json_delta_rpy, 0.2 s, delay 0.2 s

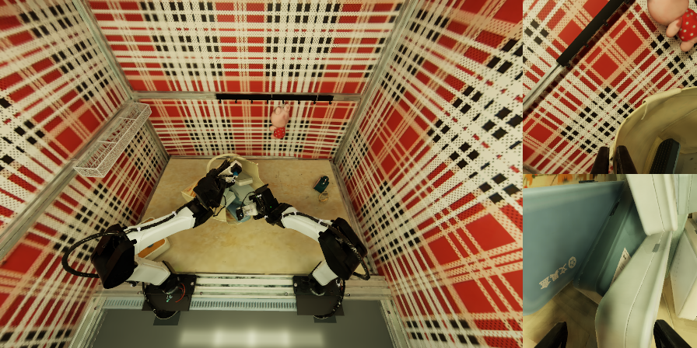R 325 -25 127, 56 48 -68, 68 20 70, 61. L 396 83 338, 99 -15 6, -7 -70 -71, 5. Camera -121 -65 895, 64 0 -77, 1 -100 1

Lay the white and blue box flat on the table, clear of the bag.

{"right": {"position": {"x": -0.3, "y": -0.2, "z": 0.0}, "rotation": {"roll": -0.1, "pitch": 0.1, "yaw": -0.1}, "grip": 0.68}, "left": {"position": {"x": 0.0, "y": 0.2, "z": -0.4}, "grip": 0.00}}
